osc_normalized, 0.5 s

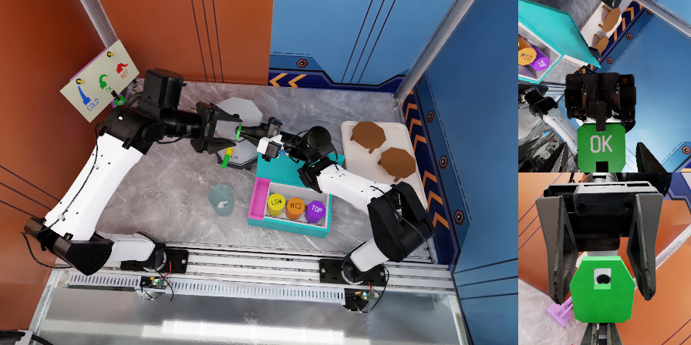R 275 48 337, 11 97 23, 67 -25 70, 6. L 248 64 367, 23 -85 -47, 65 -23 73, 56. Camera -141 -9 913, 46 1 -89, 6 -100 2

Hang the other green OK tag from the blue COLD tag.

[0.000, 0.000, 0.000, 0.000, 0.000, 0.000, 0.97, -0.001, -0.002, -0.003, 0.000, 0.000, 0.000, -0.25]
